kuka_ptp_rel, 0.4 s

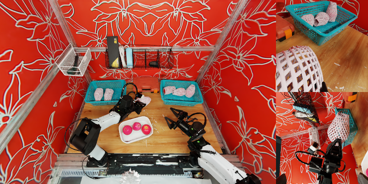R joints 21 39 8 34 -23 105, 245 -144 205, 73 68 3, -16 21 -97, 95. L joints -30 89 48 15 26 -1, 347 18 163, 49 -79 -38, -78 -59 21, 6. Camera -126 57 875, 64 1 -77, 1 -100 -1

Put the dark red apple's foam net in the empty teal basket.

R: PTP_REL {A1 -0.33, A2 -1.29, A3 0.08, A4 -1.34, A5 -0.30, A6 -0.16}
R: GRIP(95.3)
L: PTP_REL {A1 4.83, A2 -0.61, A3 4.72, A4 -8.09, A5 -2.99, A6 -0.99}
L: GRIP(1.2)
